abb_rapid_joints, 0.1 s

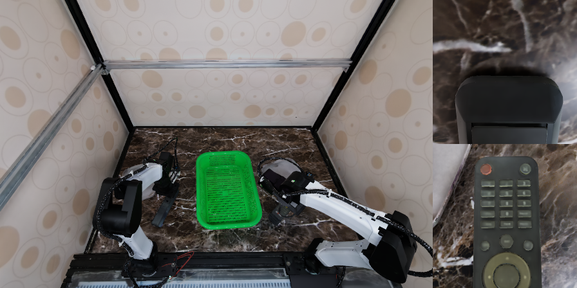R joints 42 73 56 -73 35 93, 209 -245 152, 38 -43 -82, -76 -64 -1, 73. L joints -7 96 55 -46 0 13, 281 269 35, 5 -2 -100, -34 -94 0, 27. Camera -129 65 881, 65 -1 -76, -1 -100 1
T_ROB_R: MoveAbsJ [42.5,73.5,56.0,-73.2,35.1,92.9], vmax, fine, tool0;
T_ROB_R: g_MoveTo 73.3;
T_ROB_L: MoveAbsJ [-6.9,96.2,55.2,-46.4,0.3,13.0], vmax, fine, tool0;
T_ROB_L: g_MoveTo 27.1;

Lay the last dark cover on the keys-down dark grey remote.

T_ROB_R: g_MoveTo 73.1;
T_ROB_L: g_MoveTo 40.4;
